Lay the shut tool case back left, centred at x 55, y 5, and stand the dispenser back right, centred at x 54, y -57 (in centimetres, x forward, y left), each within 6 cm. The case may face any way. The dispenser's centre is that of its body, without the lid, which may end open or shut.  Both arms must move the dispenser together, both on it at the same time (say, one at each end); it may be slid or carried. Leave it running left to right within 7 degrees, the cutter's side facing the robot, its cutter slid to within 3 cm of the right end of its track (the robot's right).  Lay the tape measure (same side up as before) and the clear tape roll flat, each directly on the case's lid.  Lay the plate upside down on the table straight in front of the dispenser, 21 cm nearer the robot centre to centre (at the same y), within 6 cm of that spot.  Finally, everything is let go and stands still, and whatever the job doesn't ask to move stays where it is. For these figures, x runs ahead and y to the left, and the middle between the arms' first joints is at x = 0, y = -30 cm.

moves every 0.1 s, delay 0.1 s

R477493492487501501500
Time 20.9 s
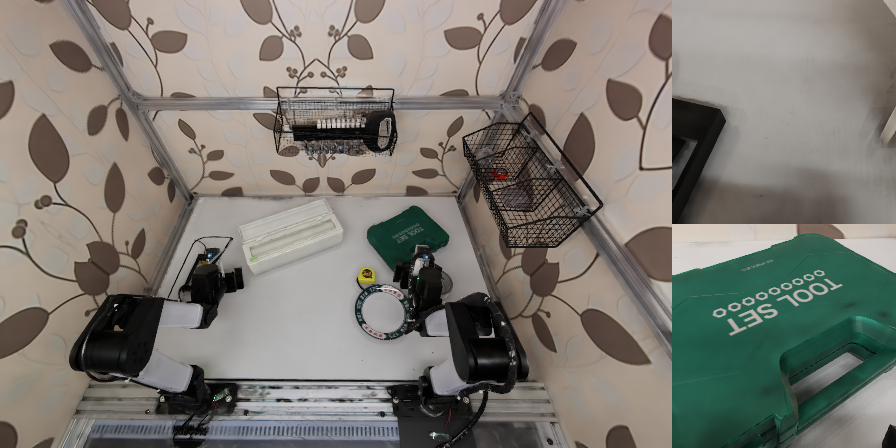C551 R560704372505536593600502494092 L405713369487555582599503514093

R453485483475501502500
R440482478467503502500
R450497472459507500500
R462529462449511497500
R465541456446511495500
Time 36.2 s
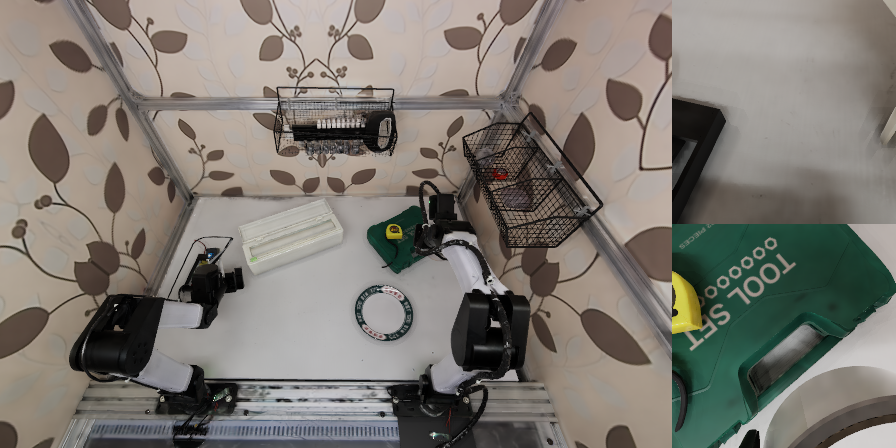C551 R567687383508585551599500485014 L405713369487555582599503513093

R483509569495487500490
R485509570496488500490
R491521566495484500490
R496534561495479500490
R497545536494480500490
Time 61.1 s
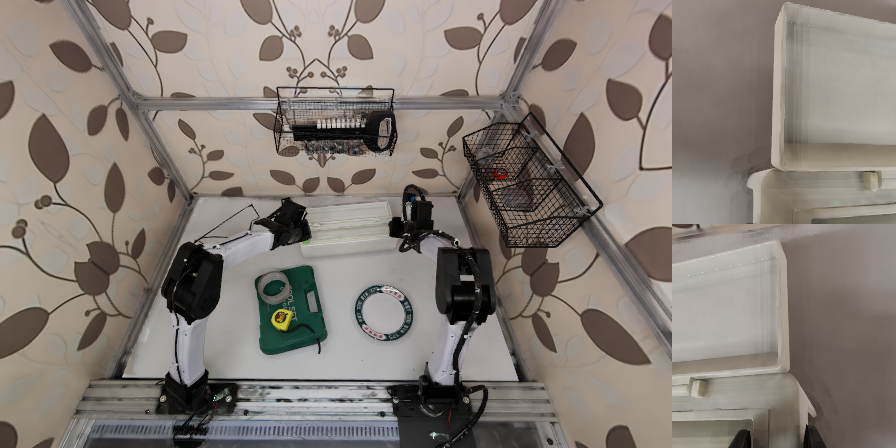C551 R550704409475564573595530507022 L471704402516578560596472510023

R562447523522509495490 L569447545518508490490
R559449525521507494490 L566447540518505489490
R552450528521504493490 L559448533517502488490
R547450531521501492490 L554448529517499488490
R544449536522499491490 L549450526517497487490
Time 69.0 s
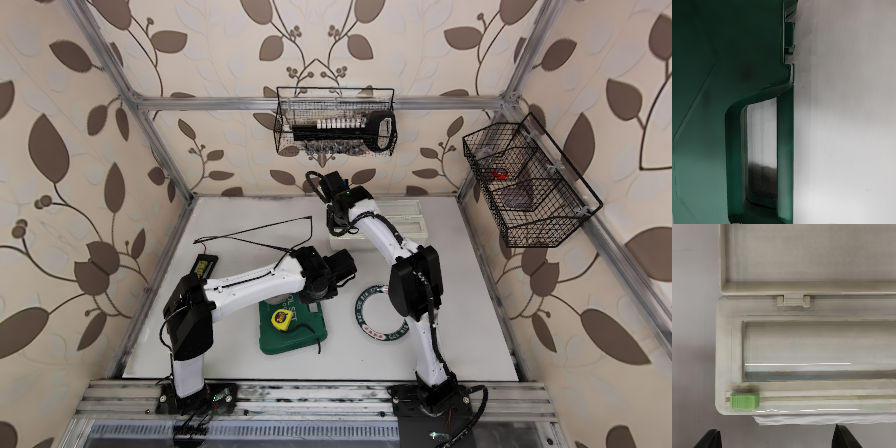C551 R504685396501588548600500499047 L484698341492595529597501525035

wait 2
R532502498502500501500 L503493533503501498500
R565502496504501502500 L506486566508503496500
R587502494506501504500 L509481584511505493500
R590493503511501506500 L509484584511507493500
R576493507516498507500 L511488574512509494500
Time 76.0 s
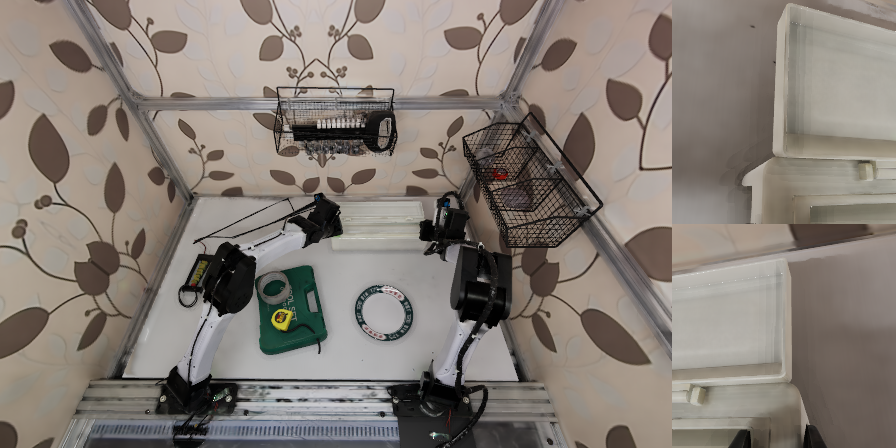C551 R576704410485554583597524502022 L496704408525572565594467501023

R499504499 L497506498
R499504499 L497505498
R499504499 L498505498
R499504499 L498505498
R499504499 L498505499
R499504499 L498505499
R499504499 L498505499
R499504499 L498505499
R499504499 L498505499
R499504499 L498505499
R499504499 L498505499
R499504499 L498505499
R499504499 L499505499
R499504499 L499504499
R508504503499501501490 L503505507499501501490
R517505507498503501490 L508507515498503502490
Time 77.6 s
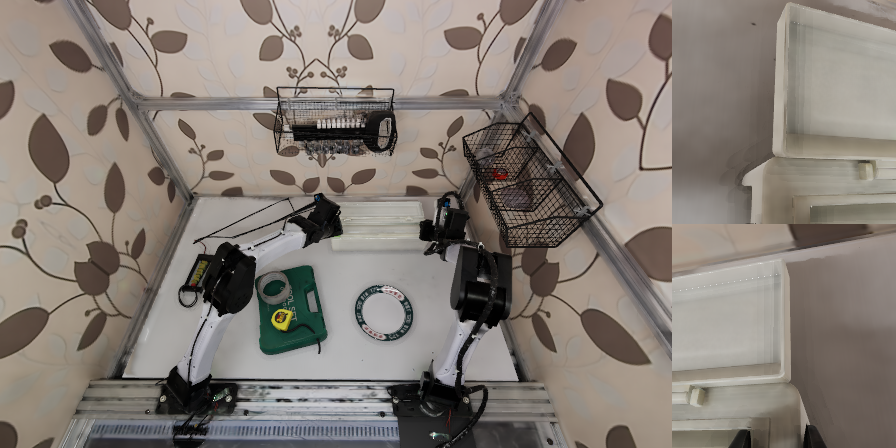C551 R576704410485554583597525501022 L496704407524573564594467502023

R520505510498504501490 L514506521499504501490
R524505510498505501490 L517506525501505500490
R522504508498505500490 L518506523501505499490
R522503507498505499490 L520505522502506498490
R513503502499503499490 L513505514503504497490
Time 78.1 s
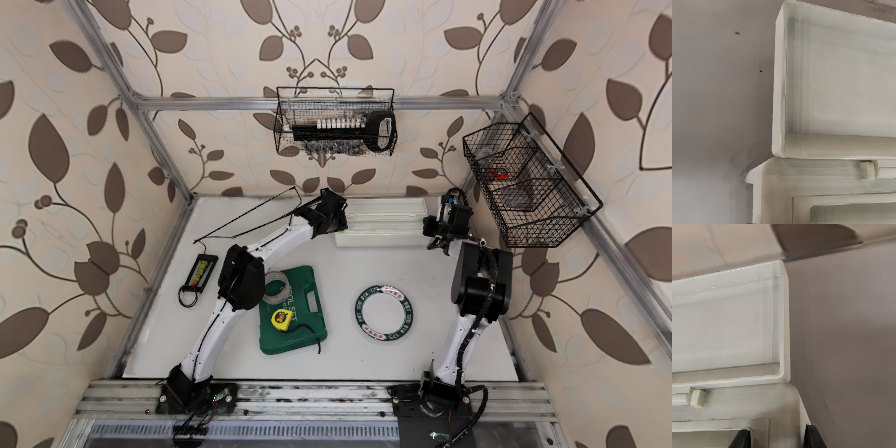C551 R580704414485554583596527500022 L500704412522576561596471501022

R504503498 L507505507504502496490
R502503496 L506505505504502496490
R503503497 L506504506503502496490
R504503497 L506504507502503496490
R504503496 L506504507502503496490
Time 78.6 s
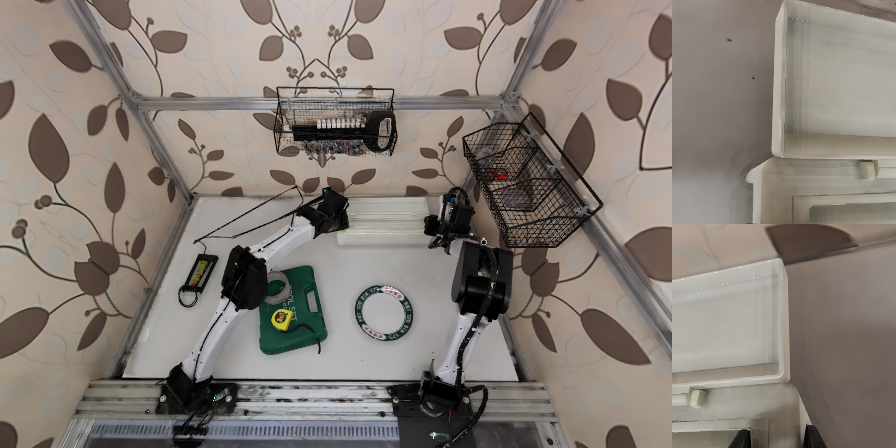C551 R581704415485554583596527500022 L501704413523575562596471501022

R504503497 L506504507502503496490
R505503496 L506504507502503496490
R505503496 L506504507502503496490
R505503497 L506504507502503496490
R504503497 L506504507502503496490
R504503497 L506504507502503496490
R504503497 L506504507502503496490
R504503497 L506504506502503496490
R504503497 L506504507502503496490
R503502499498502498527 L501500505503502496527
R501500501498502499527 L495495503503502496527
R505496501500501497522 L495494504503502496522
R507490503504499492500 L505490504504504495500
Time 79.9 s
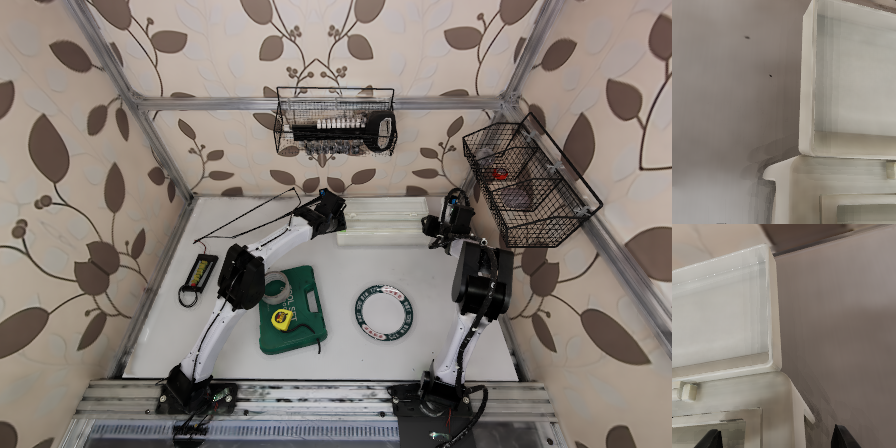C551 R581706414485556582594533495047 L498705412521576562596471503048

R506479504510498484500 L508480503508505496500
R505469505516497478500 L509470501512506496500
R505460504519498473500 L509461501514506497500
R506451507521499469500 L510452504516505497500
R508446508521501468500 L511446510517503496500
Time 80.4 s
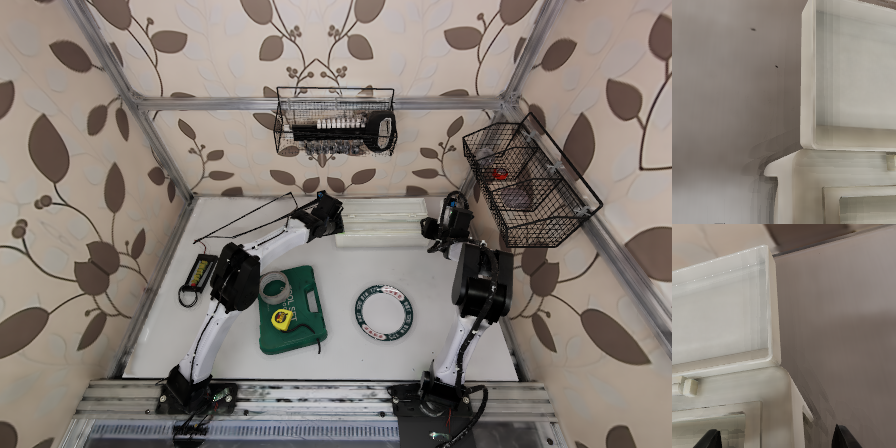C551 R580705412487554583595530496047 L496705410522575562596472501048

R510440510521502469500 L513440513517502495500
R511442512520501473500 L513441514516502494500
R511443514519501477500 L514442515516503493500
R512444515519500480500 L514442516516503492500
R512444515519500482500 L515442517516503491500
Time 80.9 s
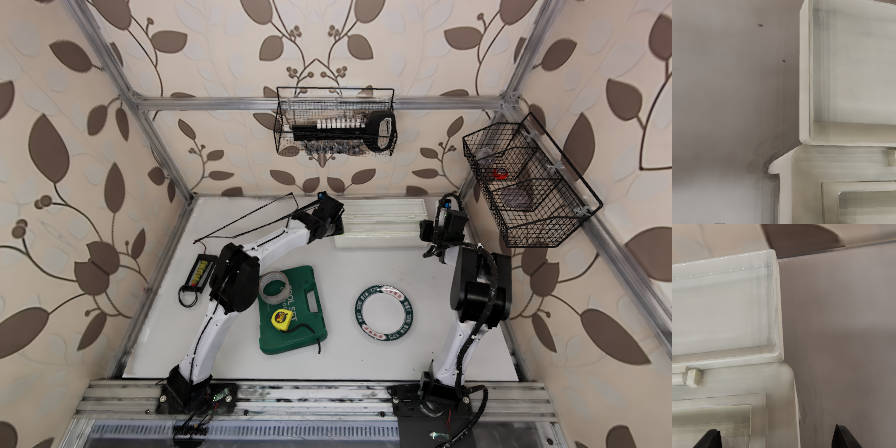C551 R579704410494553585599517497047 L495705408519576563597475501048

R512445516519500482500 L515442517516503491500
R512445516519500483500 L515442517517503491500
R509446516518500484500 L515443517516502491500
R507449516517499487500 L515446517516502490500
R504459515515498490500 L515452516514501489500
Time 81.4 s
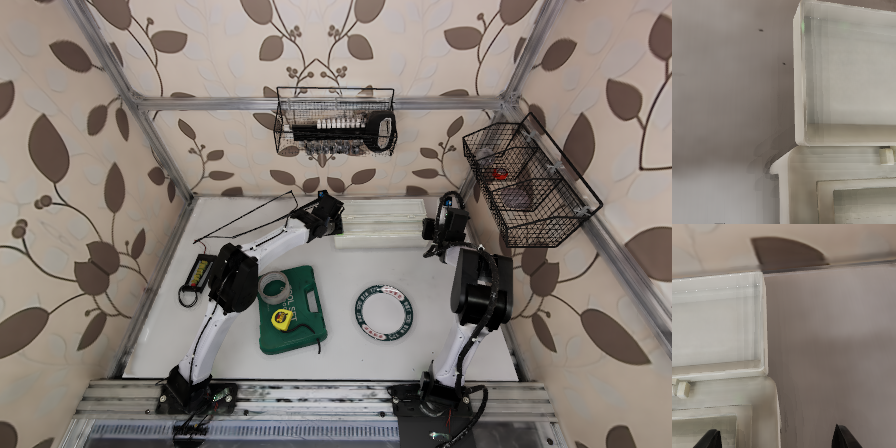C551 R581701410499551586599510496047 L495703408518576563598478499048

R501470513512498494500 L514465514512501490500
R500479511509498496500 L513479513509501492500
R500484508507499498500 L511491510506500494500
R500490506505499499500 L509496507504500495500
R499496503 L507499505503500496500
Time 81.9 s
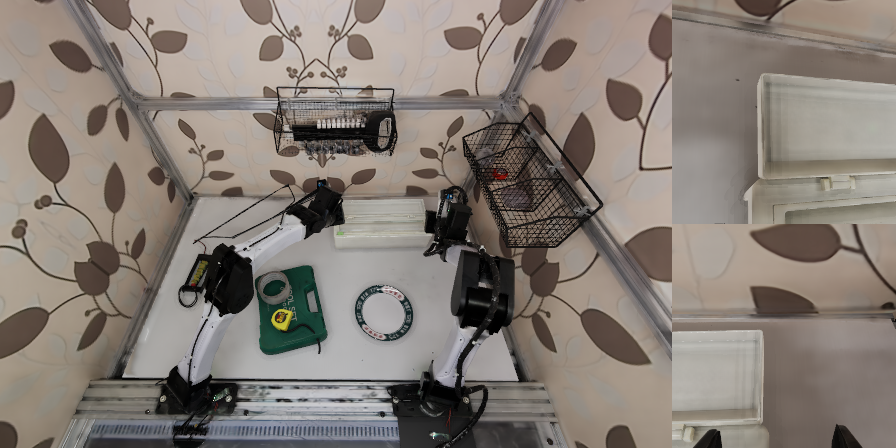C551 R582691414502540592600501498047 L497691411523567570596472495048

L505503503
R499503500 L503506501
R499504499 L501509499
R499504499 L500510498
R500504499 L500511498
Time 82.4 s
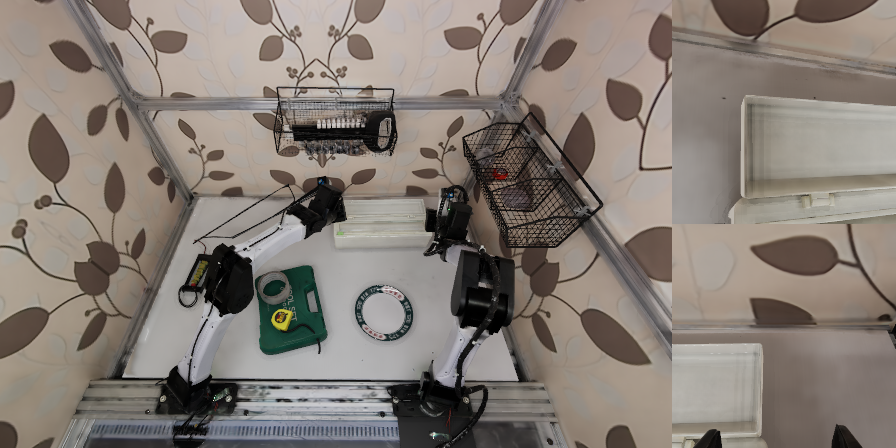C551 R582690414502538593600500498047 L499688413526563573595468494048

R500504499 L500511498
R500504499 L499511498
R500504499 L499511498
R500504499 L499509499
R500504499 L500506499
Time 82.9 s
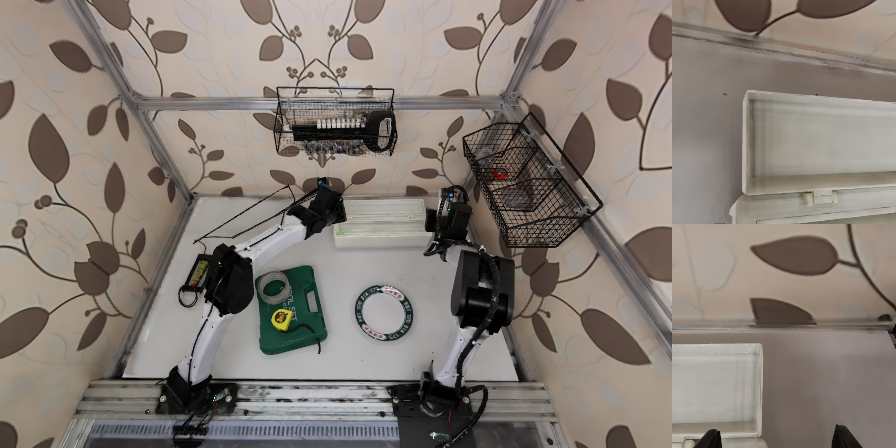C551 R582690414502538593600500498047 L499689413525564573595469495048

R500504499 L500504500
R500504499 L500502500
R500504499
R500504500
R500504499
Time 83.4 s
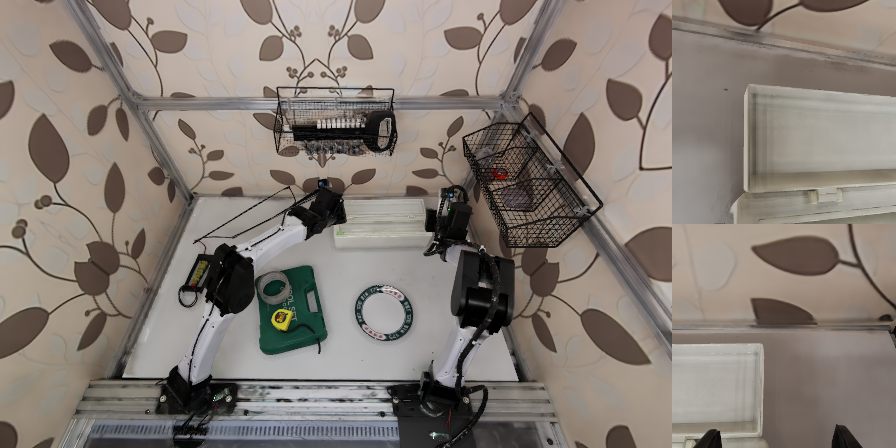C551 R582690414501538593600500498047 L499691413525565572595469495048

R500504499
R476501491497500501500 L488495473501499499500
R452499482495500501500 L476490446502498497500
R432490476494500500500 L465484426501497498500
R429475475495501499500 L468455431506495494500
R439469475493504499500 L473449436503494495500
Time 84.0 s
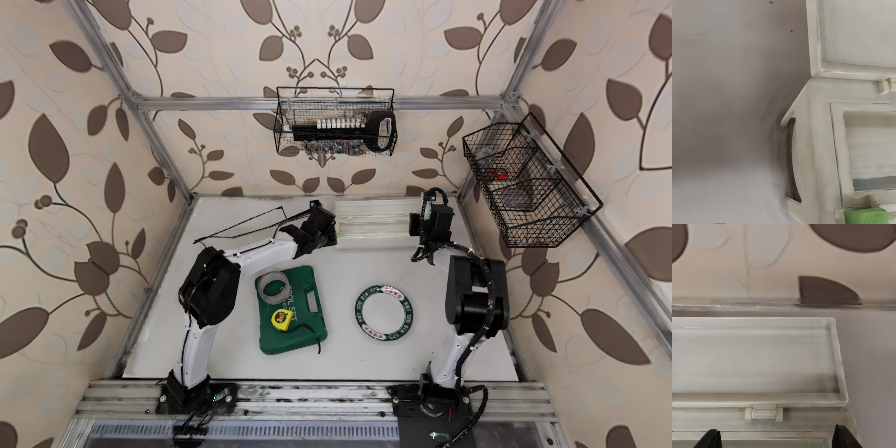C551 R564691410496543590600502504047 L490699393522572565596473497049

R447476472487506499500 L471458437499492498500
R448489472479507498500 L476469433490490503493
R446495472473507497500 L478479425482489508493
R447496470470507496500 L487499420476488512491
R449502468468507495500 L492513417473487514494
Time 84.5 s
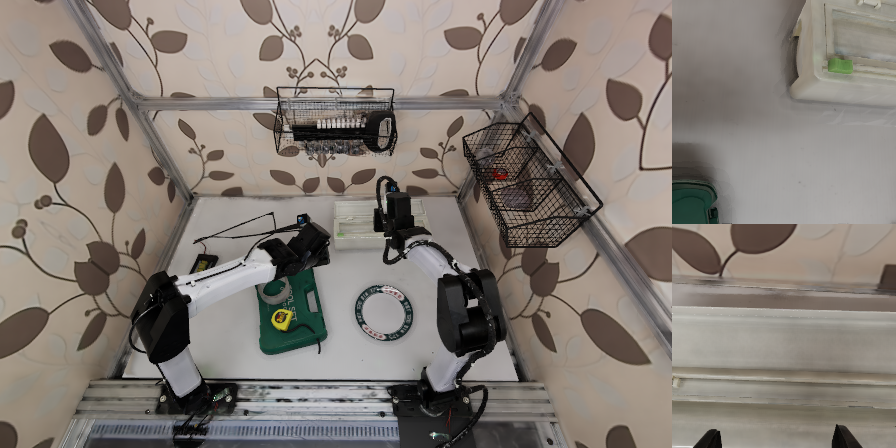C551 R534680403493557582600503507047 L486687366519579559596473505041

R449515466464506494500 L489531425471486520494
R448525464462505493500 L484548434469485525500
R455532469463505492500 L479540460477487521500
R463536474464505492500 L475520478486490513500
R486531477473506493500 L478498490495494506500
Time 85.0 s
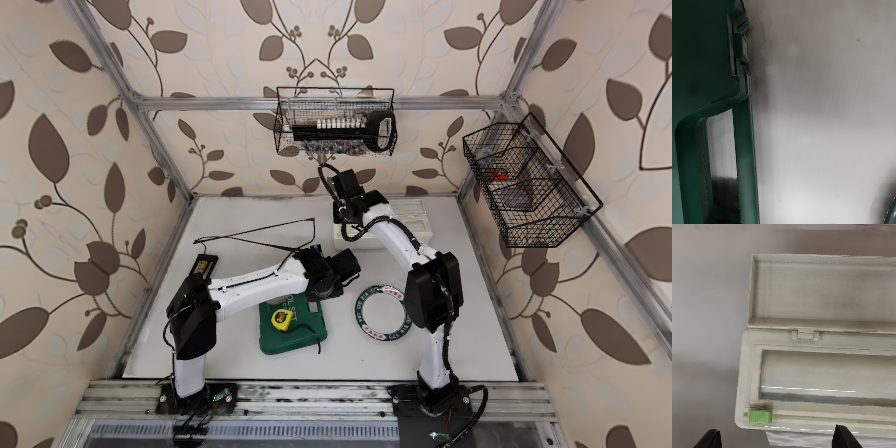C551 R504678399492581558600505507047 L488700342496595532598497520035

R504524478481505494500 L486489497499496502500
R513514477487504494500 L490489498
R510504486494502496500 L491488499
R507500492497501497500 L491488499
R505500495498501498500 L492488499
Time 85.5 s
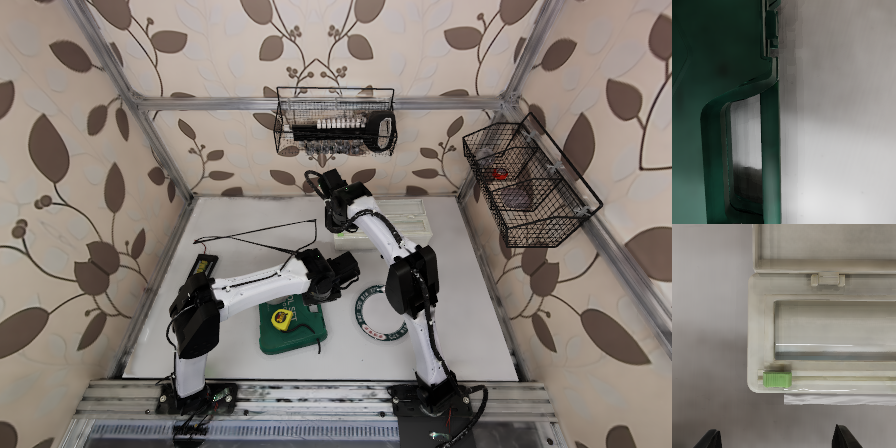C551 R502685394498591542600501502047 L486701340492596528597501523035

R504500496 L493489499
R503499498 L495489500
R502498500 L497492501
R502497501 L499496502
R501497501 L499500502
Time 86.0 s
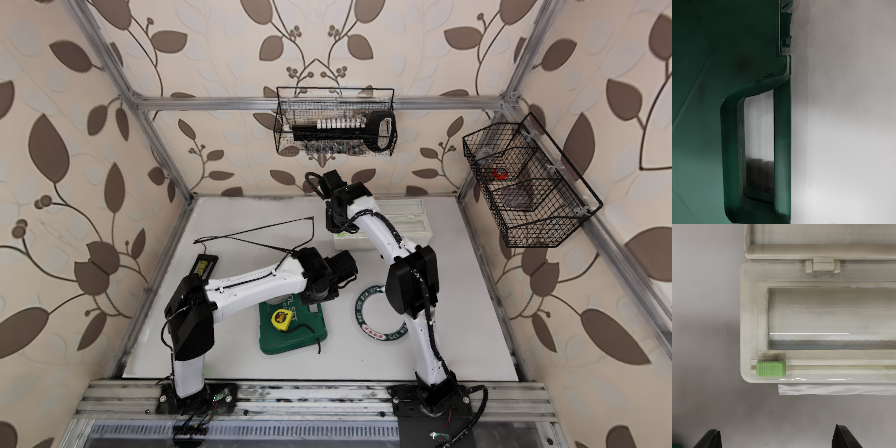C551 R503686392499592539600500502047 L484698340492596528597501524035

R501497501 L499501502
R501497502 L499502502
R501497501 L500502501
R500497501
R500497501
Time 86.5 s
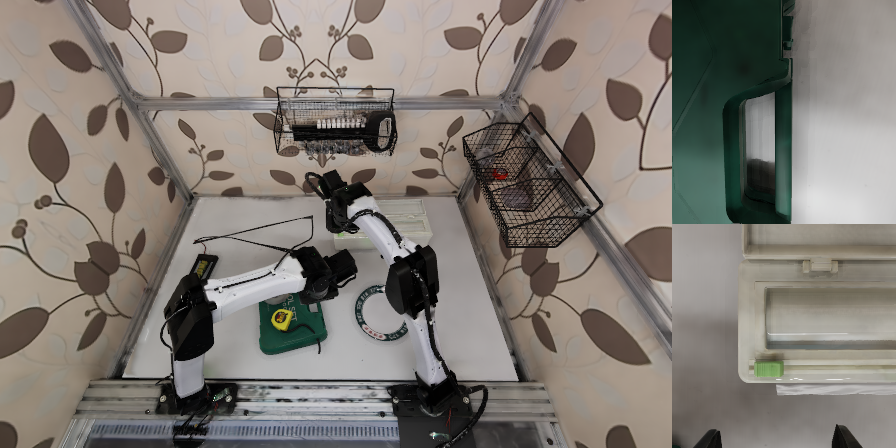C551 R503686393500592540600500501047 L484697340492596528597501525035

R500498501
R500498501
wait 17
R499518506 L496517505
R498536513 L492533511499498501500
R498548515 L492539512
R499552516497499498500 L495536514
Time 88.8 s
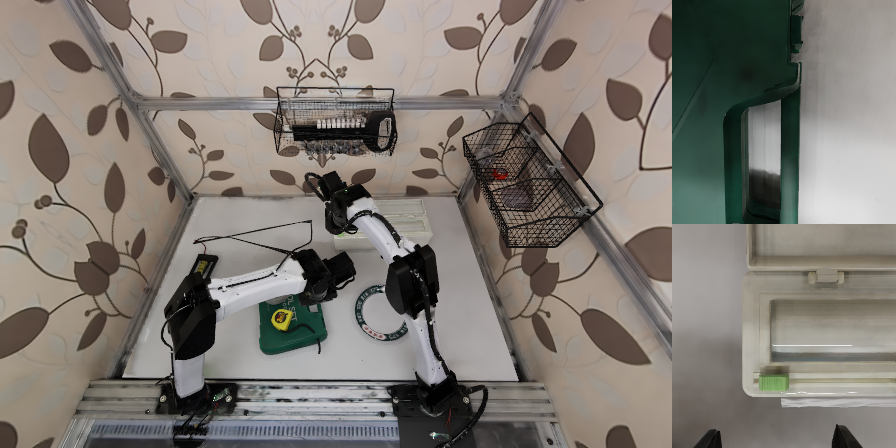C551 R502688395499591542600501501047 L482703341490596528596503526035

R498547513498499499500 L503528509
R496545507497499499500 L507523504502503497500
R496542499497498498495 L506529501501502498500
R496538497497498498495 L505537500
R498539497496499498495 L505544501
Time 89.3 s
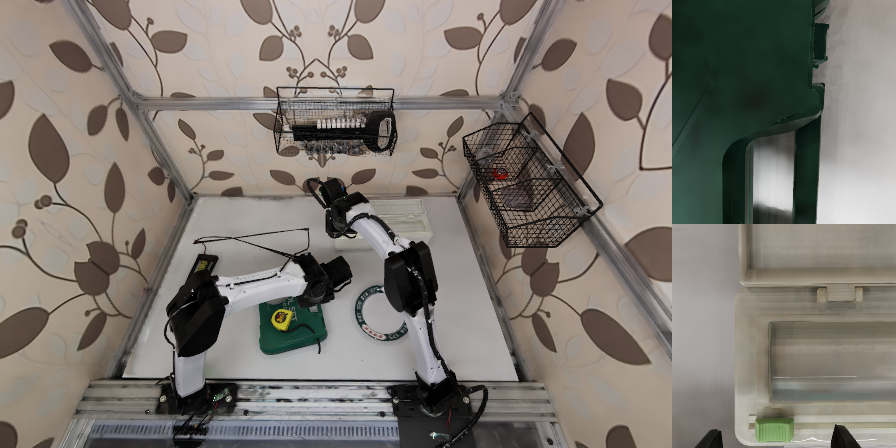C551 R502697398498590544600502501045 L481709343489595530596503527035

R500537497496499498495 L505551501497501499500
R499530497496499498495 L505553500496501499500
R500526496495499497495 L506554500495501499500
R500500500500500500495 L500500500500500500500
R500500500500500500495 L500500500
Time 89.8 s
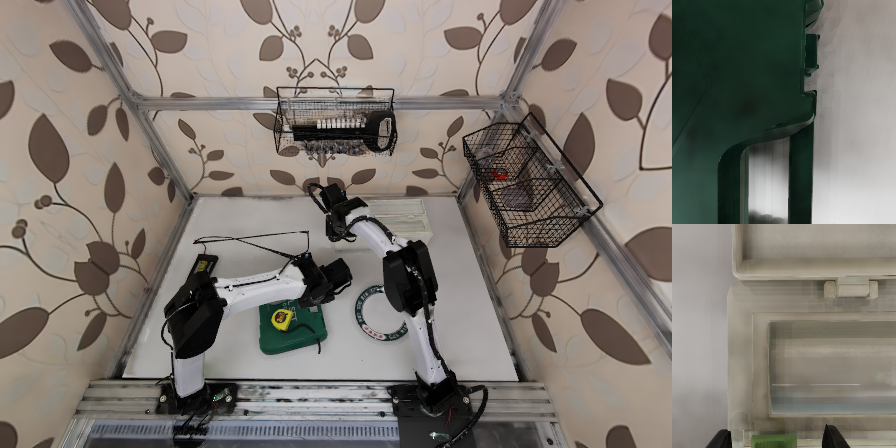C551 R502701399498590544600502501037 L481709344490593535597501526035

R500501500500500500495 L499497498
R500501500500500500495 L500497499
R500501500500500500495 L500497499
R500501500500500500495 L500498499
R500501500500500500495 L500497499
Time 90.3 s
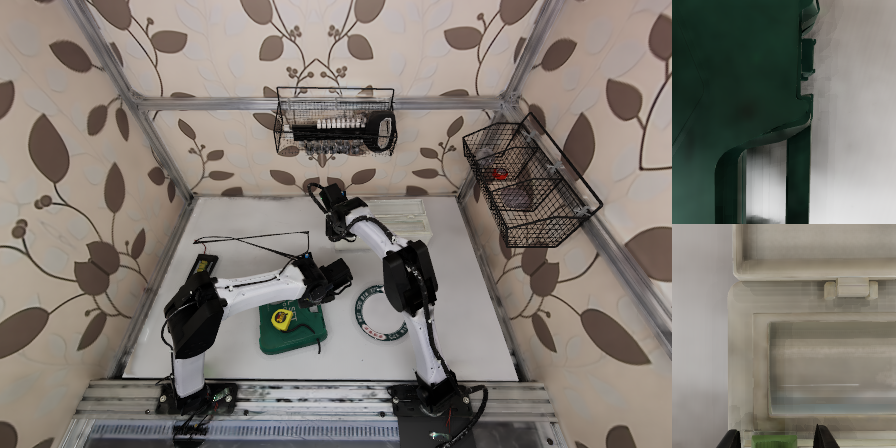C551 R502701399498590544600502501030 L481709344490593535597501526035

R500501500500500500495 L500497499
R500501499500500500495 L501498499
R500501499499500500495
R500501499499500500495
R500501499499500500495
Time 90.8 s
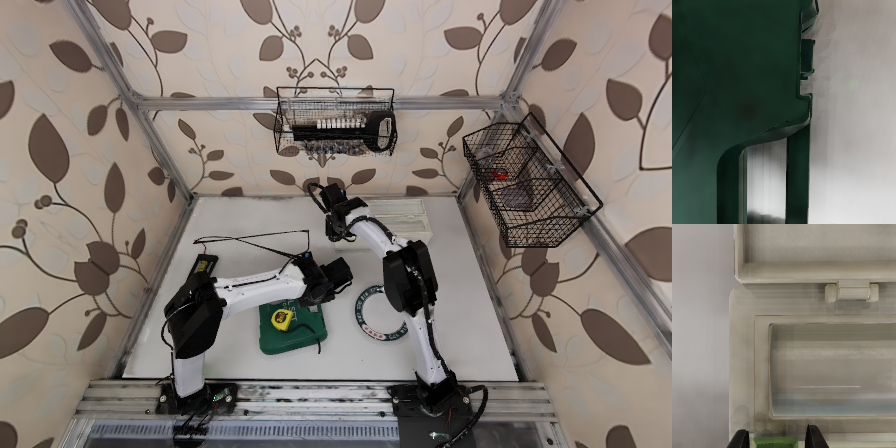C551 R502700399498589545600502501022 L481708344490593534597501526035

R500501499499500500495
R500501499499500500495
R500501499499500499495
R500501499499500499495
R500501499499500499495
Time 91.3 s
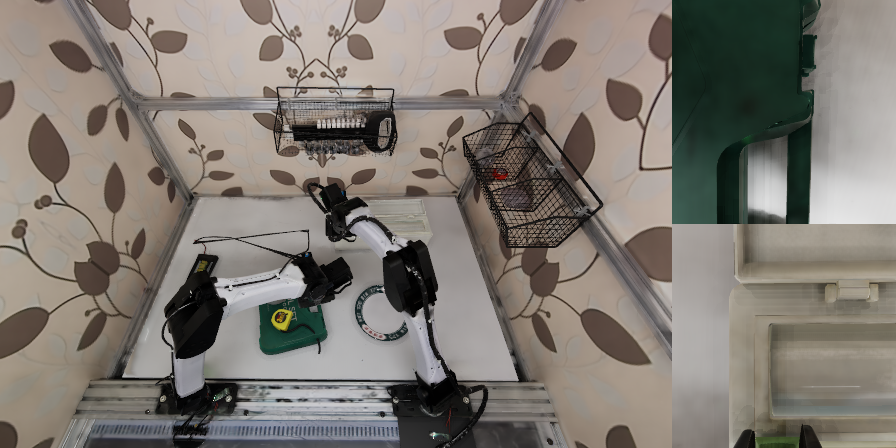C551 R502700399498589545600502501018 L481708344490594533597501526035

R500501500500500500509
hold
hold
hold
hold
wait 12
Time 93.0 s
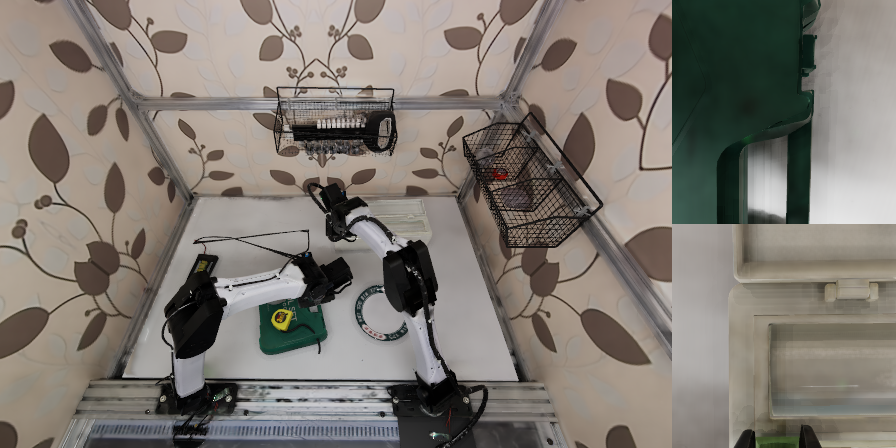C551 R502700399498590544600502501018 L481708344490594533597501526035

hold
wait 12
L500496500501500499500
L500493500
L500475500
L500456499
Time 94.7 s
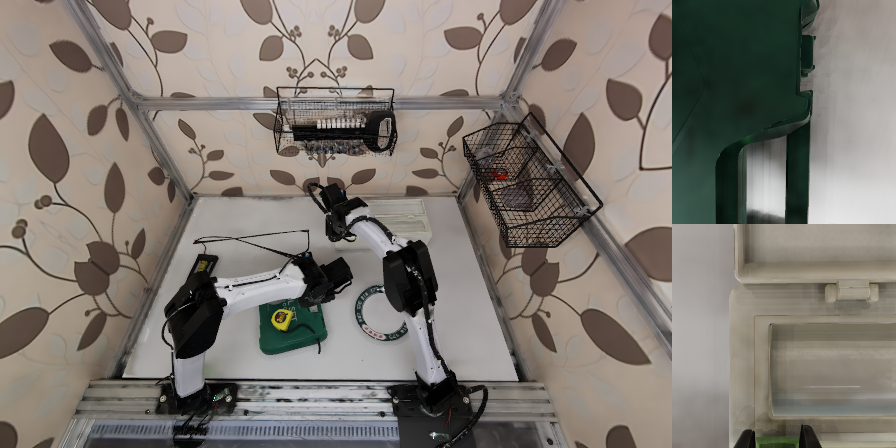C551 R502700399498589545600502501018 L482708344490594534597501526035

L499449497500500500500
L495452492498500502500
L494480483494501503500
L495505477492501502500
L494514479492500501500
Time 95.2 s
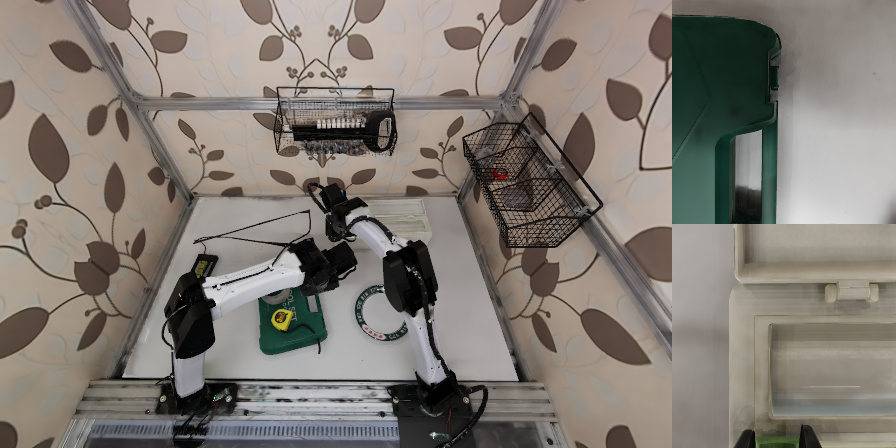C551 R502700399498589545600502501018 L485694346493593535596498526035

L496511482494500501500
L499503488497500499500
L500500490
L500500490
L500500491
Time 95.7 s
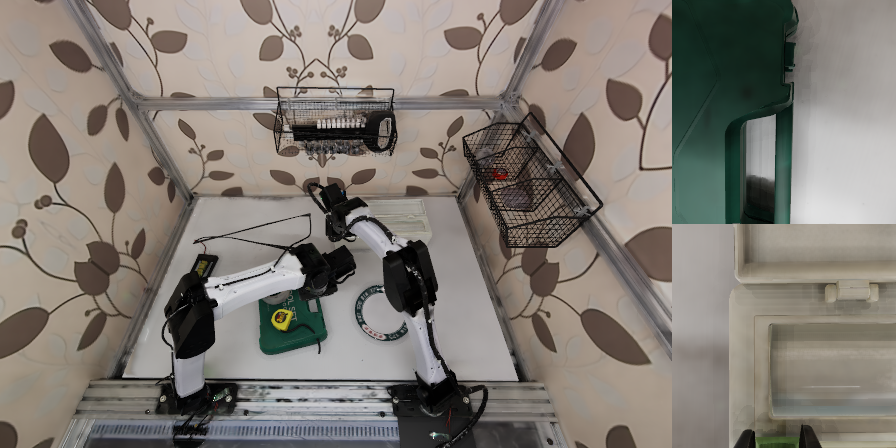C551 R502700399498589545600502501018 L483697343491595530596501527035

L500499492
L499497495
L499496498
L500496500
L500497500
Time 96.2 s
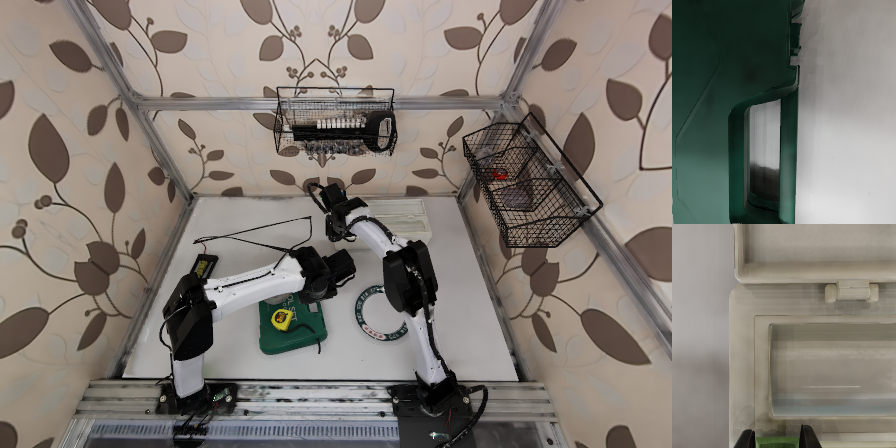C551 R502700399498589545600502501018 L483698341491595529596501526035

hold
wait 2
L499516505500500501500
L498533509
L497540511
L498540513
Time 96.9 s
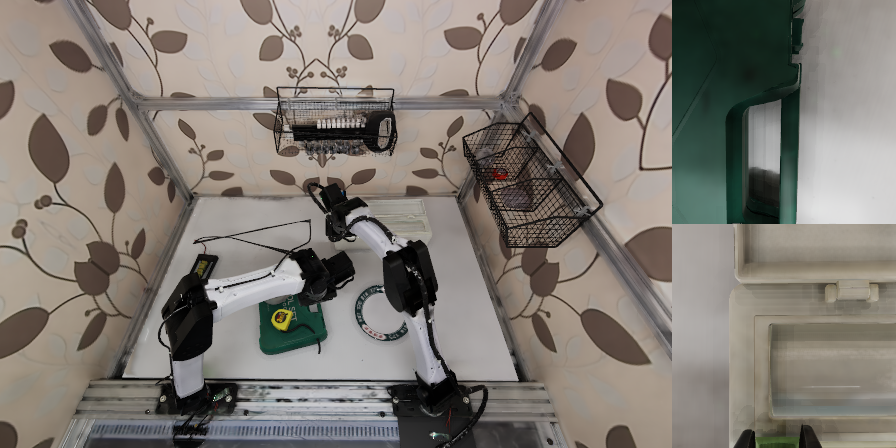C551 R502700399498589545600502501018 L483702340492595529596500526035

L502536512
L503537509
L503538505
L501538504
L500536504
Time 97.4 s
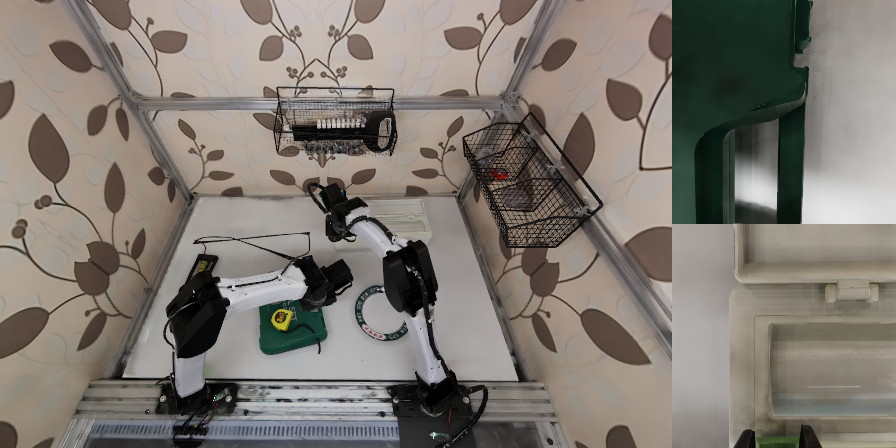C551 R502700399498589545600502501018 L483712342493595530596498527034

L498536504499501503500
L496532503498501504500
L494529502497501505500
L492523499497501506500
L491519498496501506500
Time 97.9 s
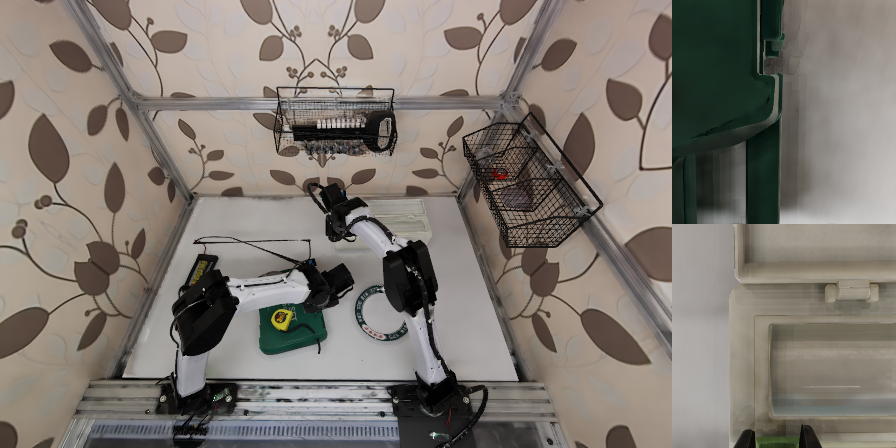C551 R502700399498589545600502501018 L485717343496595532596495526034

L491515497496501506466
L491512498496501506467
L495509499497501504488
L497507501498499502489
L497507501498498502489
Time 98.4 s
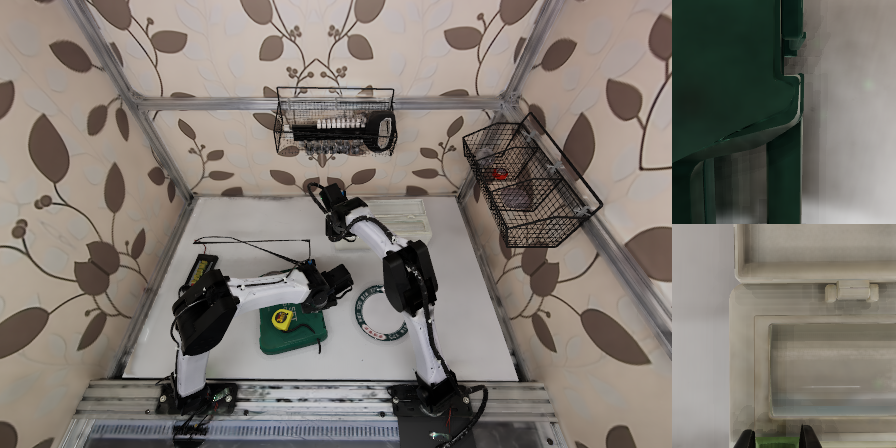C551 R502700399498589545600502501018 L484718343493595531597499524012

L497507501498498502489
L497507501498498502490
L497507501498498502490
L497507501498498502490
L498507500
L498506500
L498506500
L499506500
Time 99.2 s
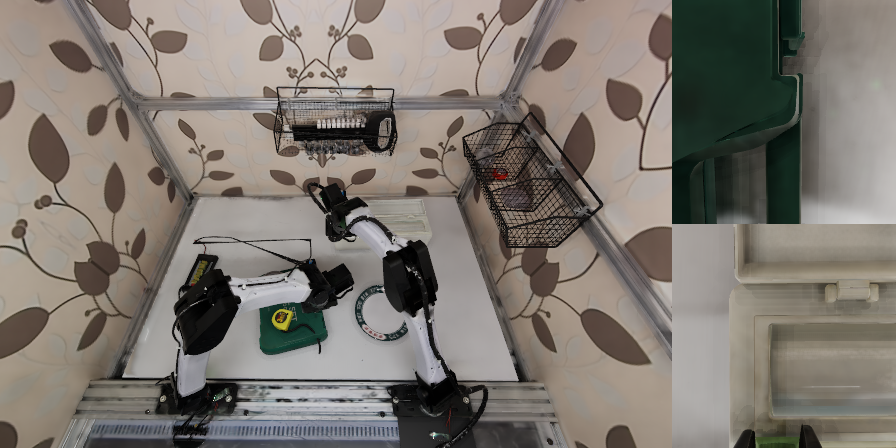C551 R502700399498589545600502501018 L484718343492595530597500524012

L499506500
L499506500
L498506499
L498506499
L498506499
L498506499
L498506499
R519500502 L494493503502500502490
R537498504501500500500 L490480506505501505490
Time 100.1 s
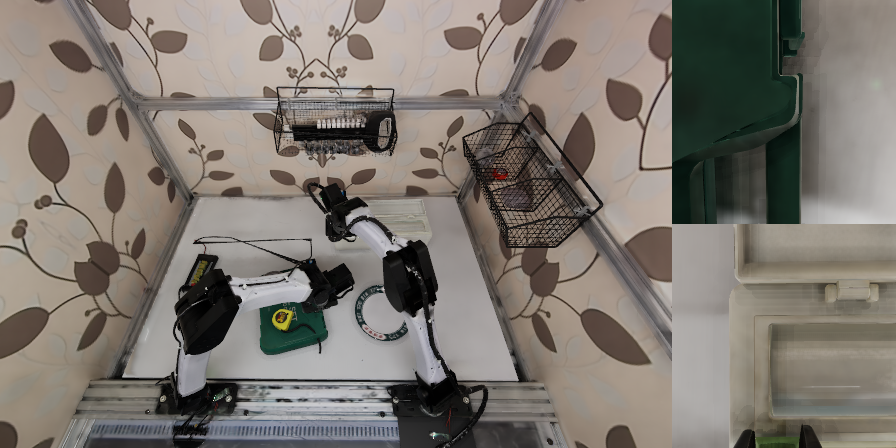C551 R502700399498589545600502501018 L484718343492595530597500525012

R556498503 L488468507504501504490
R567498505 L487456507504500504490
R565498505 L482444513504502504490
R560498505 L477434519505504504490
R557498503 L463430538509510505490
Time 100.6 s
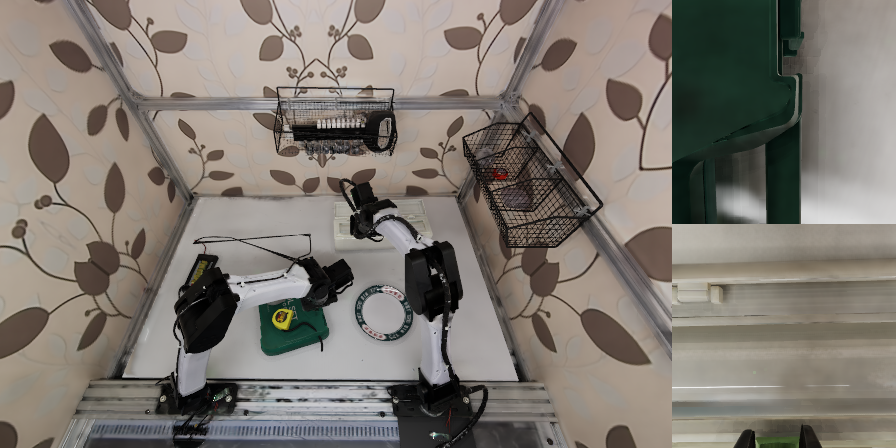C551 R523700399496589545600504500018 L483715344493596526596499529012

R557498503 L451429553512514505490
R558498502 L442431561514518506490
R559498502 L440431564516521506490
R559499501500498498500 L445438563516523506490
R560501501499498498500 L451444562516525506490
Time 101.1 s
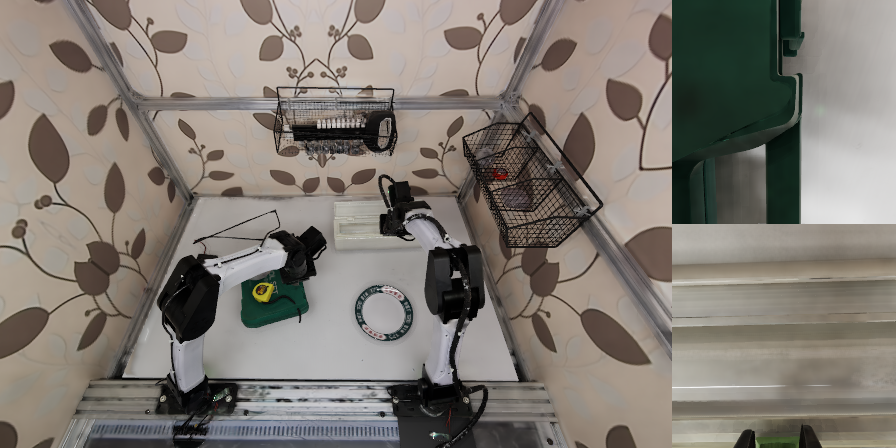C551 R546700400496589545600504500018 L466709362494597524596500527012

R559502500 L454444563517524506490
R558503500498498499500 L455442567519524506490
R554503499 L454443569519523507490
R550503500498498498500 L452447569518522508490
R538503503499498498500 L450450568518521509490
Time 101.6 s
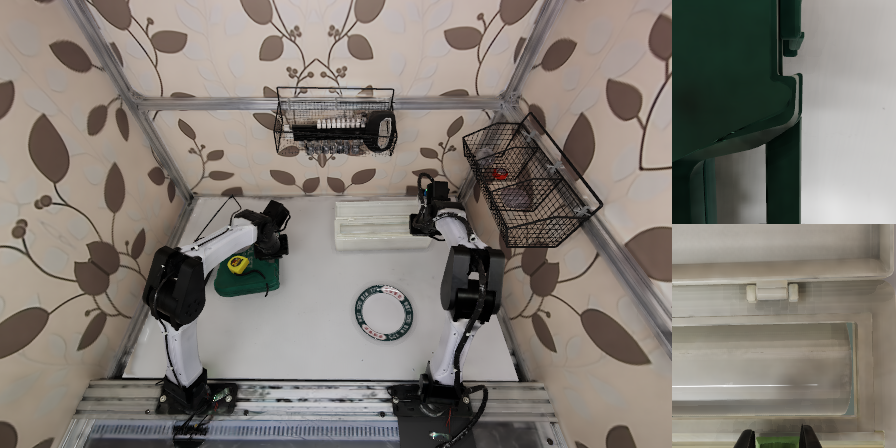C551 R569700399496590544600505499018 L447707380500597524599497512012

R527503506500497498500 L450448567518520510490
R513501507500497498500 L450447568519519510490
R506500507501497497500 L450444571521519510490
R501497507501498497516 L450446574523519511490
R499494507502498497516 L450448575524519511490
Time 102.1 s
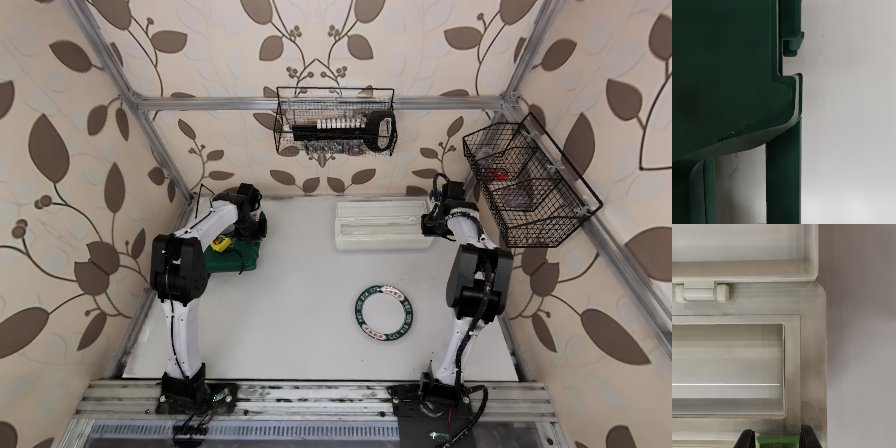C551 R576700398496590543600505500021 L428710399505597522600495500012

R498479508503499497510 L458458566523518511490
R497464511504499497500 L466466557523516511490
R486456513505499497500 L488466542523514510490
R477454513506499497500 L507466534523512508490
R481462494501505497500 L509477526518510506490
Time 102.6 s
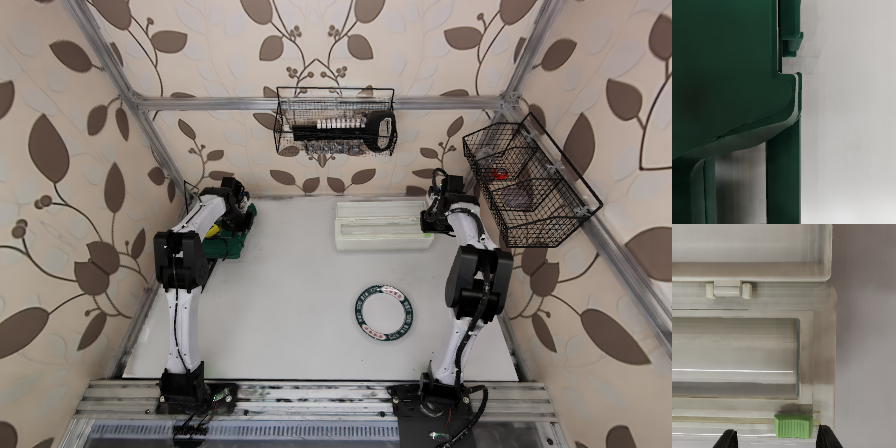C551 R573695398495591541600505502033 L414715411503597526600499491012

R490464477497512497500 L505487519513508504490
R512462462500519496500 L509504507505508500490
R526461452504523495500 L513522494498508496490
R526472445507521495506 L512516498500508497490
R524482446509518495506 L512511503502508497490
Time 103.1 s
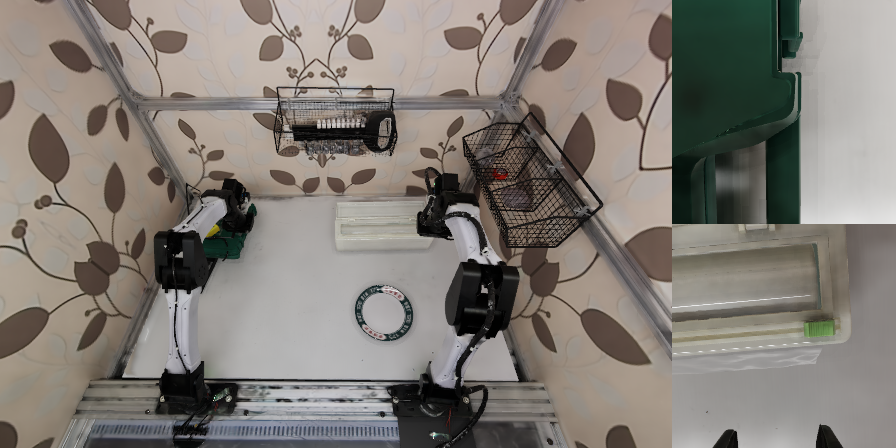C551 R570686383501593536599503489034 L414715411501596527599502490012

R521489453510515495506 L511511503501508497490
R518490461511512495500 L511511503501508497490
R516490463511509496500 L512511503501508497490
R514492460510507496500 L512511503501508497490
R514492459509507496500 L512511503501508497490
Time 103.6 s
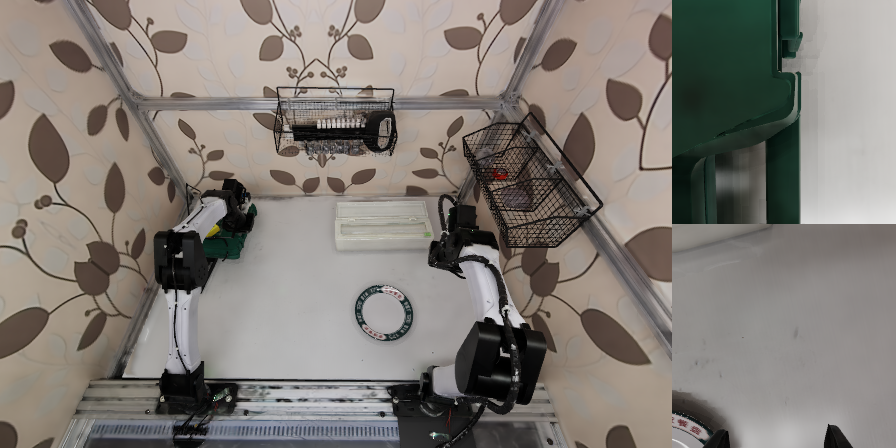C551 R574686356508593536597502474040 L415715411501596528599502490012

R513492460509506496500 L511511503501508497490
R513492459508505496500 L511511503501508497490
R512494456507504496500 L512511503501508497490
R511493457507503496500 L512511503501508497490
R510493460506501496500 L512511503501508497490
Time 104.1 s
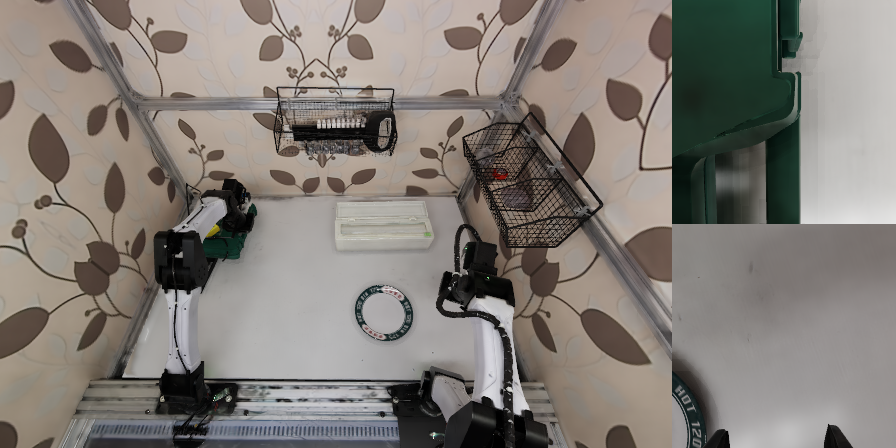C551 R578686334514590541594501465040 L415715411501596528599502490012

R507493478505499497500 L511511503501508497490
R503494494503497497500 L512511503501508497490
R501494505502496498500 L512511503501508497490
R502495508502497498500 L512511503501508497490
R503494509503498498500 L511511503501507497490
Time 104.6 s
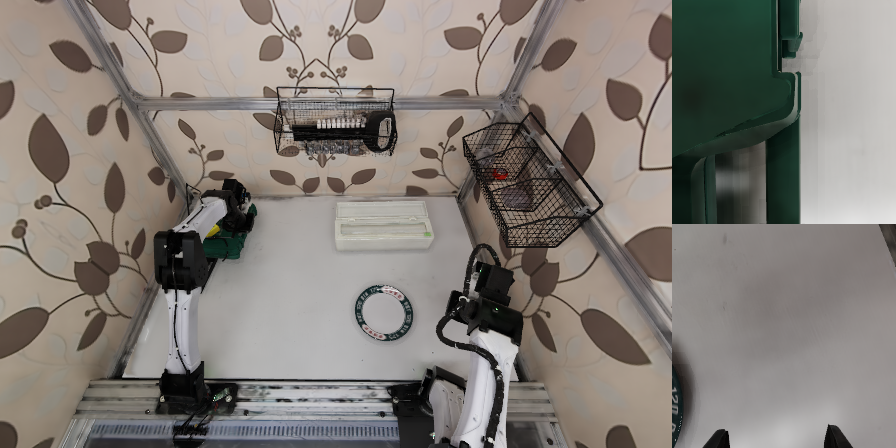C551 R579685324517588544593500463040 L415715411501596528599502490012

R503493509504498498500 L511511503501508497490
R504493509504499498500 L512511503501508497490
R504492509504499498500 L512511503501508497490
R503493507503500498500 L512511503501508497490
R503494505503500499500 L511511503501507497490
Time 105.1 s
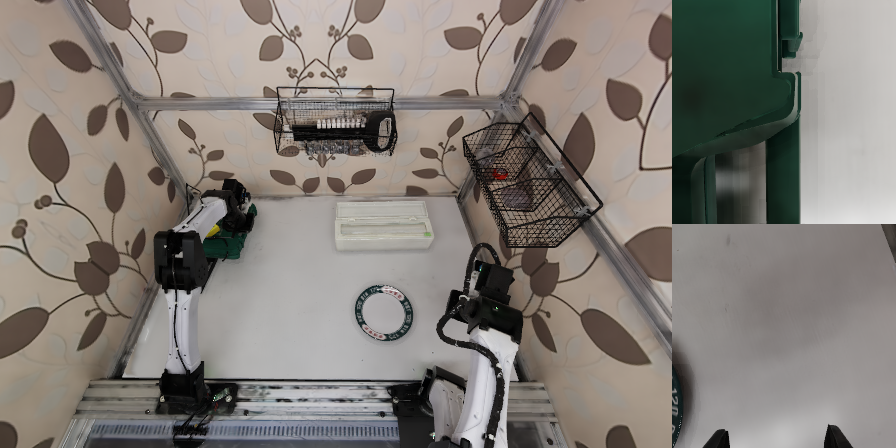C551 R580685325517588544594500465040 L415715411501596528599502490012

R502494504 L511511503501507497490
R502495502 L511511503501508497490
R501497501 L512511503501508497490
L512511503501508497490
L512511503501508497490
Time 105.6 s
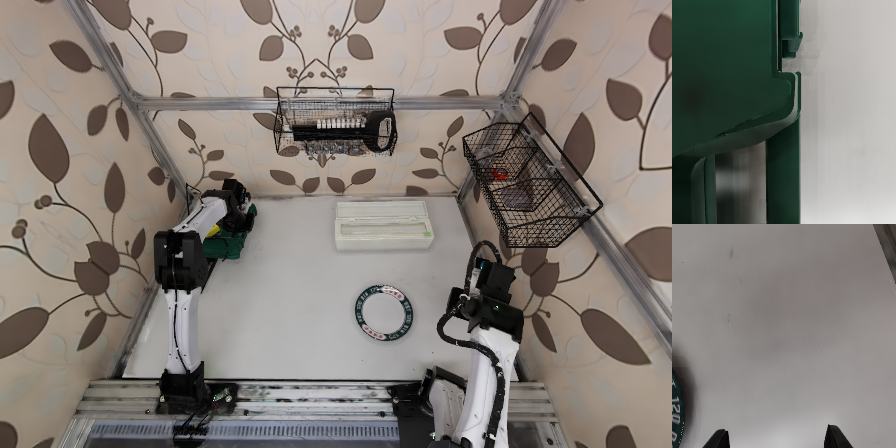C551 R580683327517587547594500465040 L415715411501596528599502490012

L511511503501508497490
L506482516510508501490
L501453529519508505490
L502443528518508504490
L503432527518508504490
L506428526517507504490
L505425524517507505490
L516429531519506506490
